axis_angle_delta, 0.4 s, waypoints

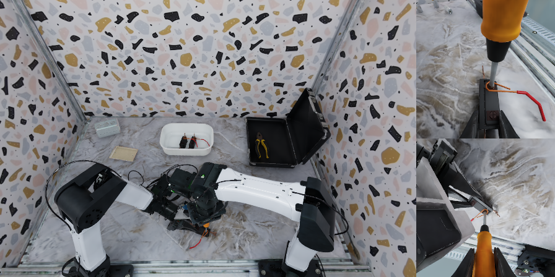R 134 -32 142, 1 -1 -100, 31 -95 1, 20. L 150 1 29, -36 -81 -46, -92 40 2, 24. Camera -145 -12 855, 66 -4 -75, -3 -100 3

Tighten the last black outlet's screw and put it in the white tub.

right position: 0.1 -0.1 -0.2; rotation: 0.00 0.01 -1.00 36.8; gripper: 0.0
left position: 0.0 0.0 0.0; gripper: 0.0
